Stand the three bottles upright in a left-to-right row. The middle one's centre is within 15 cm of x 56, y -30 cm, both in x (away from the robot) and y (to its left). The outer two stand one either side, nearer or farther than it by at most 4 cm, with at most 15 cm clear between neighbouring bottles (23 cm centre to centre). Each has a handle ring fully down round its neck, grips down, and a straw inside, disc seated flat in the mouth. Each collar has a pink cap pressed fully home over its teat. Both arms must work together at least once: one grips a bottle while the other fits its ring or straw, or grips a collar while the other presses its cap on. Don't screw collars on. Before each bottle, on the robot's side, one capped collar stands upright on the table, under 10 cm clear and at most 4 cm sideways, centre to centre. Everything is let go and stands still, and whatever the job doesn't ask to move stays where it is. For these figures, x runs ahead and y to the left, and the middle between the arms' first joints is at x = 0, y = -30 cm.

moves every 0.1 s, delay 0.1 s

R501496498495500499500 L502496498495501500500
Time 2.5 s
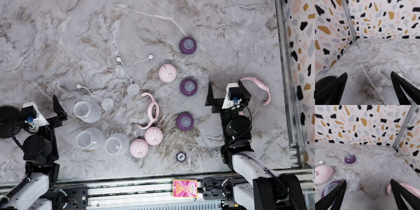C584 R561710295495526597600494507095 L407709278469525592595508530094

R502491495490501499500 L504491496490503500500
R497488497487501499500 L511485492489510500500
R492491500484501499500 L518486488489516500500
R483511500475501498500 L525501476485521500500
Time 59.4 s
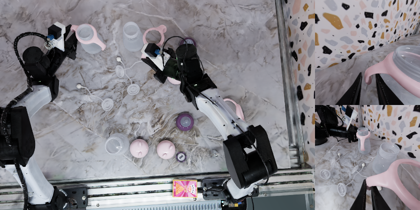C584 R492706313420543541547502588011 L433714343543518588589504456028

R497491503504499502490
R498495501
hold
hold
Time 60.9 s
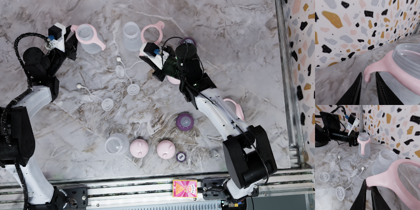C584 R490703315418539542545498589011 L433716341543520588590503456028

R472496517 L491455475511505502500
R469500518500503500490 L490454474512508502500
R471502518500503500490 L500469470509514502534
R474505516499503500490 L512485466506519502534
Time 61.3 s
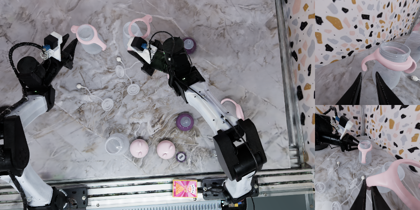C584 R480701319416536541543496590011 L432712333546519587588504453036

R483507515499504500490 L525494466505521502518
R488507514499504500490 L531496466505521502500
R495514510498504499490 L532493468506520502500
R499518506498503499490 L532491469507520502500
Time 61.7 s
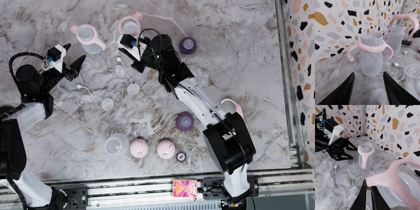C584 R473704321416536540542496591011 L436716322559521578579502439061

R501518504498503499490 L535490469507520502500
R502516504499503500490 L535491468506520501500
R502515504499503500490 L531490471506518501500
R502516503499503500490 L528490473506517500500
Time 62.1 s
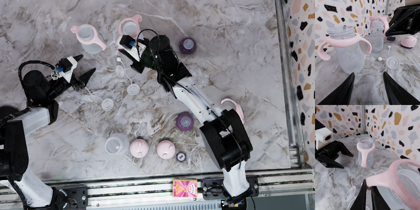C584 R473708321416538540542497591011 L446720313571523566568502427061

R502517503499503500490 L523489477506514500500
R502516503499503500490 L520489480505513500500
R502515503499503500490 L517487484506511500500
R502515503499503500490 L515486486506509500500
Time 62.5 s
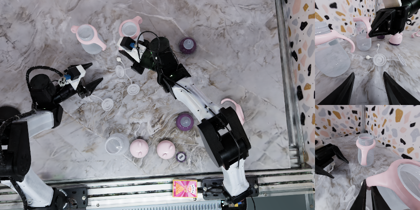C584 R473711321416538540542498591011 L452722306578523558559501419061

R503515503499503499490 L512488486505507500500
R503516503498503499490 L511490487504505500500
R503513503499503499490 L509489489504504499500
R503510503499503499490 L508489491505503499500
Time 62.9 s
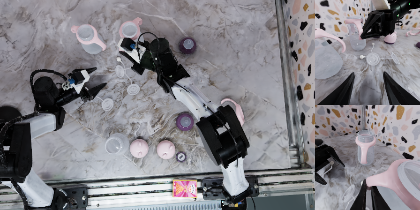C584 R473713321417538540542498591011 L455724301581524554556500417061

R503508503499503499490 L507489495504503499500
R503507503499503500490 L506491497504502499500
R503507503499503500518 L505493500503502499500
R503507503499503499518 L504496502
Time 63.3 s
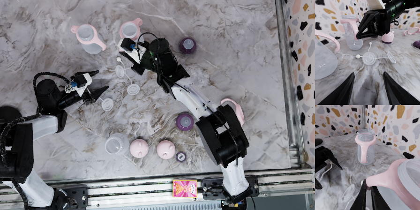C584 R473714321417538540542498591012 L457724299581524553554501416061

R502507502499503499516 L503497502
R502506502 L503497505
R501504501 L504497507
R500502500 L506500507
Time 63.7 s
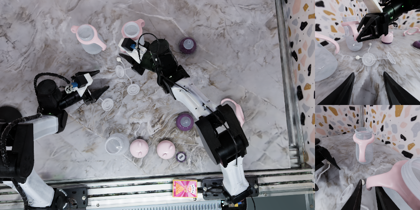C584 R474715322418539542545498589028 L458724299582523553554501416061

L507501507
L505501505
L503498505
L501496506
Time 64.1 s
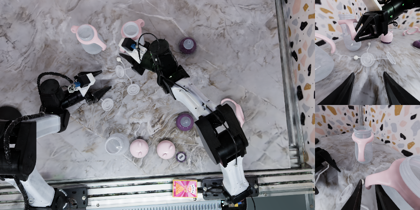C584 R474716322418539542545498589028 L460725300582524552553500415061

L500495506
L500496506
L500496506
L500496505
L500498502
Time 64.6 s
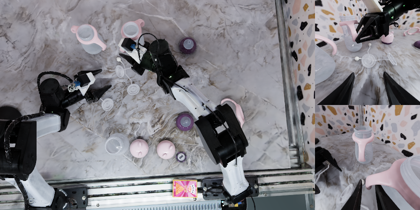C584 R474716322418539542545498589028 L460725301582523552553502415061

hold
hold
hold
R507487496502499501500 L506504504498499502500
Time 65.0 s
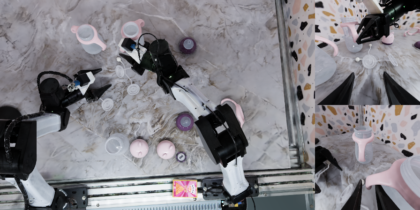C584 R474716322418539542545498589028 L460724301582522552553502415061

R514474492504499502500 L511507508496497504500
R520459489506498503500 L515511511494496505500
R513448494509498505500 L511512508494496505500
R516444496510498506500 L511514508494496504500
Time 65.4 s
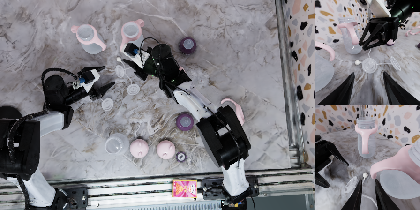C584 R477717318419542540545501589028 L464724304581524553554503416061

R521455493509499504500 L513514509495496504500
R523474478505498501500 L516513511496498503500
R521482470504498500500 L517511510497499502500
R517484464504496498540 L513511508497499502500
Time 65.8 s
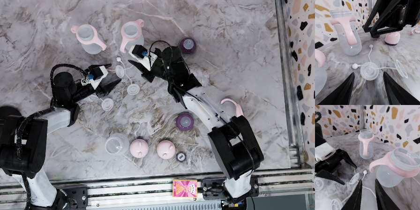C584 R483711313419540542545499589028 L469727307580527553555503416061

R515483463503493496540 L510511506497499501500
R515482463504492494539 L506509503497499501500
R516484461502492493518 L503507502497499501500
R518490457501492492509 L500504501
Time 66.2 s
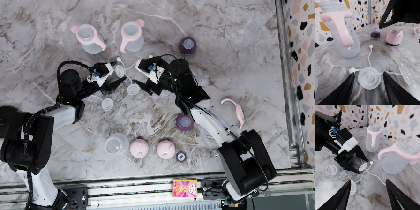C584 R489710302419545539542497591079 L472729308580528553554503416061

R518494456499492492500 L500504501
R518496454498491492500 L500504500
R517497453498491492500 L500504499
R518497452498491492500 L500504499
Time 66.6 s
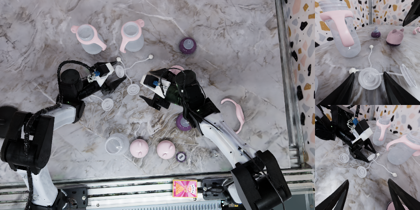C584 R495710290422552534537496593084 L472729309580529553555503416061

R518498452498492492500 L500503499
R518498453497492493500 L500501500500500500482
R519499453497492492500 L500500500500500500482
R519500453497492492500 L500500500500500500490
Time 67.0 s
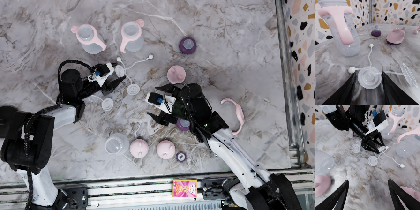C584 R501711276424559528531496595084 L472730309579530553555502417051

R520501452497493492500
R520502451496493492500 L495490496
R521504452496494491500 L489481492
R521504454496494491500 L489481492
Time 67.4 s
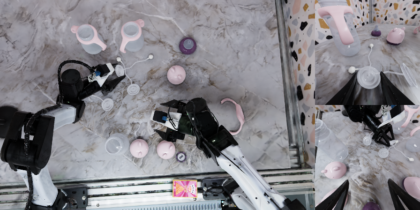C584 R506711262426564521525497597084 L472730308579530553555501417047

R522504454497494491500 L492482492
R520503458497495492500 L494484497
R519502462497495492500 L495488496
R516502468497496493500 L495489496
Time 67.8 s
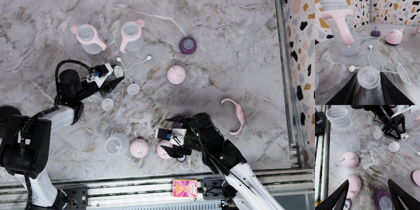C584 R511711249429569516519497598084 L471728307579532553556500417047

R515503471498497494500 L496488497503501499500
R513504474498497494500 L498490499503501499500
R512503477498497495500 L500495499
R511502481498498495500 L501498499
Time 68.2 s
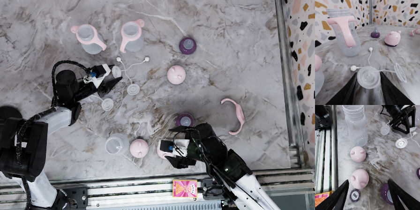C584 R514711241432572513516498599084 L470726306579530553555500417047

R510503482498498495500
R509503484498498496500
R508503486499498497500 L500498502
R506504490499499497500 L500499502
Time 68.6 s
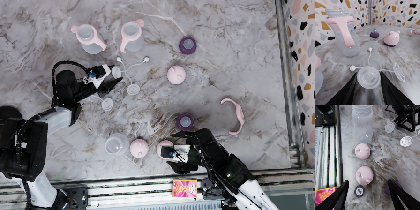C584 R515711237434574510514498599084 L470725306580530552555500416047

R504505493499499497500
R502506496
R502508497
R502509497498499498500
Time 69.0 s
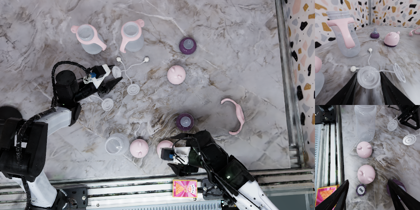C584 R516713236435575509512499599084 L470725306580530553555501416047

R501508498
R500503499
hold
R499498500
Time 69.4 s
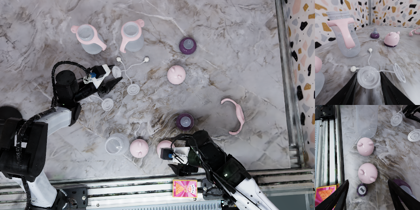C584 R516716235437577507512500599084 L470725306580529553555501416047

R500498499
R500498499
R500498499
R500498499
R500498499
R500498499
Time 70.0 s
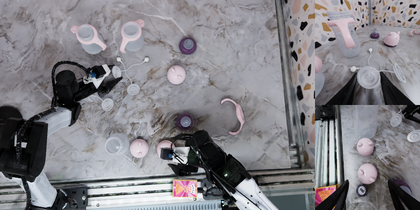C584 R516715235436577508512500599084 L470725306580529553555501416047

hold
hold
hold
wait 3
R492508504502500502500 L497491504499501501500
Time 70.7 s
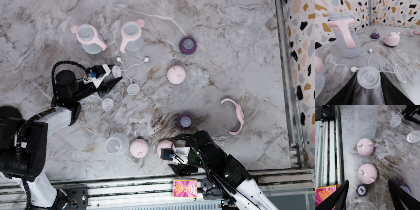C584 R516715235436576508512500599084 L470725306580529553555502416047

R484515510504501505500 L494481508497501501500
R483525510503501504500 L490469510497501501500
R485527510503502504500 L488457508
R488523510503503503500 L487451505
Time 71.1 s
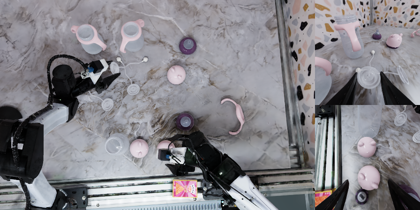C584 R514722234435576506510500600084 L468721310579531553555501417047

R489518510503503503500 L487452503498501501500
R492515509502503501500 L486457499495497502500
R495516506501503500500 L485461497493494503500
R498510505 L485461492491489505500
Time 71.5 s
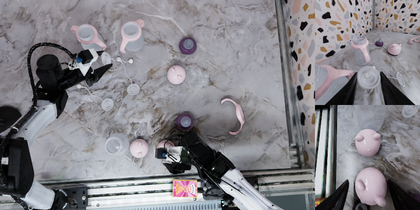C584 R512729234436576505509501600084 L463705313578530554556502417047

R498506505501503500500 L483461492490485507500
R498501507502503500500 L481460490489482508500
R499501506 L481461489489481508500
R499501506 L482463491489480508500
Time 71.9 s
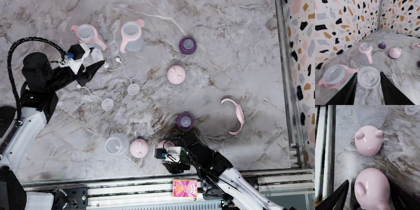C584 R512731234436577505509501600084 L459691312569537562566502425047

R499501506 L482465494488480508500
R499501505501502500473 L484466500488481507500
R500501503500501500473 L484467504489482507500
R500500502500501500485 L483469508489481507500
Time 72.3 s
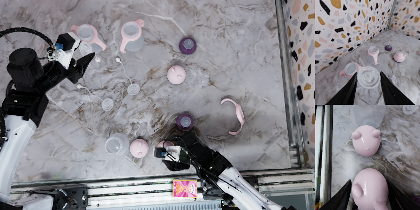C584 R511731235436577507511500599070 L454677313555545570578503437047

R500500501500501500492 L483471510489482507500
R500486500500500500492 L484476515489482507500
R501472500500500500492 L485486519487482507500
R500473500 L487497519486483507500
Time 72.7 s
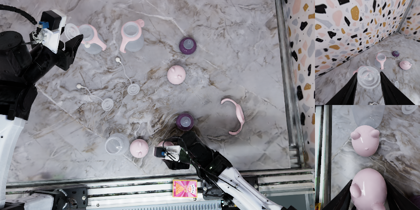C584 R512730235436577507512501599066 L449660320541548577587506450047

R500481500 L489500518487485506500
R504497496498500498490 L491501515489487505500
R505502495497500497490 L492501513492489505500
R503500497 L494504511493490504500
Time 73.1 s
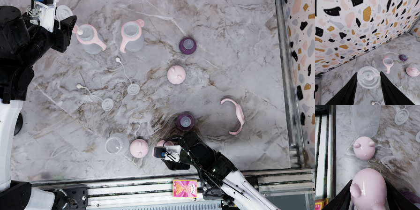C584 R511725236435576509512499599066 L446655328529554579592507462047

R502499497 L496507510493491504500
R501498499 L499511508494493503500
R500497500 L500514505494494502500
R498496501 L501518501494495502500
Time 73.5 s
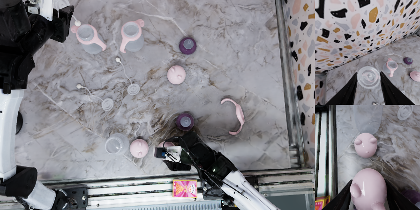C584 R512726235437577507512501599066 L445653333523557579594509467047

R498496502 L502516501495496502500
R498496502 L502513500496497501500
R499498501 L502512500497497501500
L502513500497497501500
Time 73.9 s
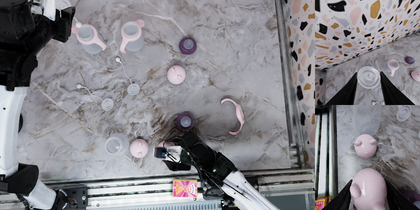C584 R512725235436577507512500599066 L445656333520559578595509469047

L502513501497498501500
L503514501
L504516500497499501500
L503519499497499501500
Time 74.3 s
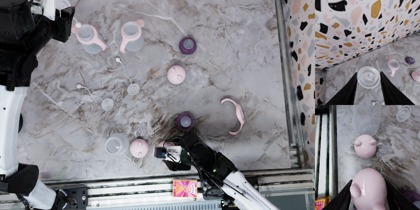C584 R512724235436577507512500599066 L445656333520559578595509470047

L503518499497498501500
L503511498
L503501499
L503499499
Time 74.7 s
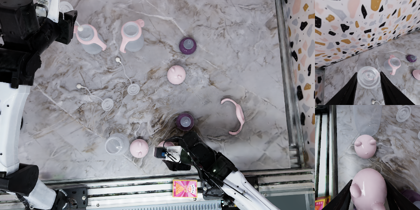C584 R512724235436577507512500599066 L445661333519562576595508469047

L503500498
L503500498
L502500498
L501497498
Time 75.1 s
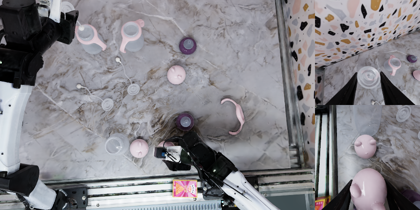C584 R512724235436577507512500599066 L445662333519562576595508470047

L499495499
L499495499
L499495498
L500496498
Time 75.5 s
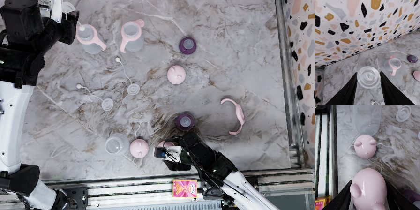C584 R512724235436577507512500599066 L445662333518562576595509471047

L500496498
L500496499
L500498499
hold
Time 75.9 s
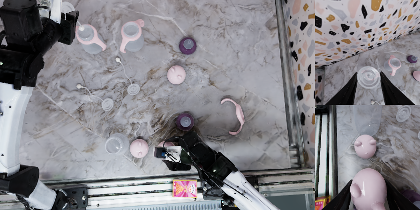C584 R512724235436577507512500599066 L445661333518562577595509471047

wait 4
R505494508498503499490 L500492501508501499500
R511489516497507498490 L501484503516501497500
R513481526498509498490 L500497501514501498500
R514479529498508498490 L500506504511500498500
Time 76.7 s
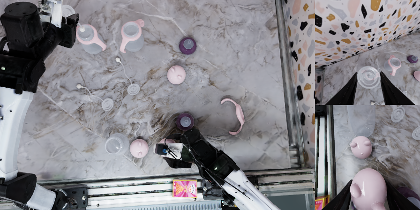C584 R513722239437577510517501599066 L445663331518558579595509471047

R514481528498506498490 L500521508503500500500
R514485527497505497490 L500535511497500501500
R511495516496503497490 L500530510496500501500
R511496518496503497490 L500534511494500501500
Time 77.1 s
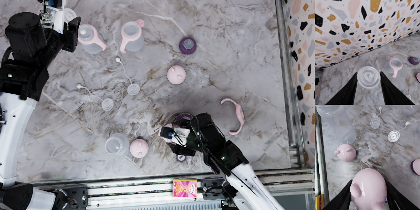C584 R516713251438576519527499596066 L445666331519554582595510472047

R513495522497504497490 L500541511492500502500
R510496518497503498490 L499539510493500502500
R510496522498503499490 L499542509492500502500
R511497524497502499490 L499543508492499502500
